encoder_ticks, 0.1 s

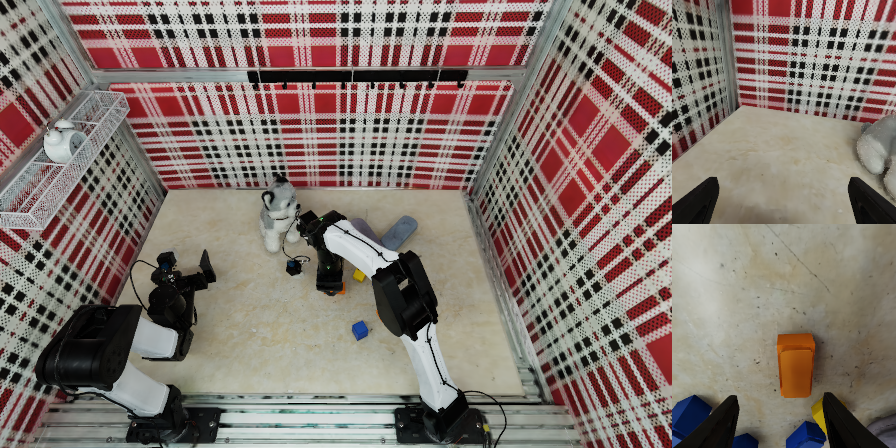R joints 38 126 107 -73 1 -51, 337 -56 65, -1 -4 -100, 100 -4 -1, 59. L joints 0 92 11 79 -11 -4, 370 333 141, 98 18 -3, 18 -98 6, 95. Camera -119 -73 887, 63 1 -78, 0 -100 -1
2476,3483,3270,1213,2065,1468,59,2046,3094,2174,2949,1923,2006,95

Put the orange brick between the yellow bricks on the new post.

2470,3507,3294,1232,2051,1441,60,2046,3094,2174,2949,1923,2006,95
